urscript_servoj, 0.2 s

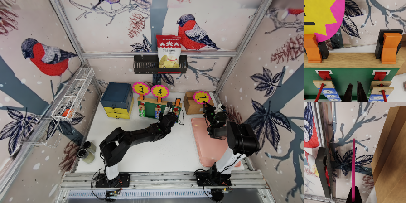R joints -9 102 34 74 -18 84, 458 -325 193, 98 16 7, 9 -12 -99, 2. L joints -55 104 68 16 -42 -13, 380 -49 214, 94 -19 -27, -21 -98 -2, 6. Camera -116 61 899, 64 0 -77, -1 -100 -1
servoj([-0.1537, 1.7887, 0.5861, 1.2947, -0.3201, 1.4637]) # right
rq_move(249) # right
servoj([-0.9626, 1.8194, 1.1937, 0.2730, -0.7246, -0.2229]) # left
rq_move(240) # left

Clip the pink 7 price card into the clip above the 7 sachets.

servoj([-0.1649, 1.6975, 0.6610, 1.2860, -0.6627, 1.2075]) # right
rq_move(255) # right
servoj([-1.0321, 1.9380, 1.3853, 0.1793, -0.7932, -0.2712]) # left
rq_move(241) # left
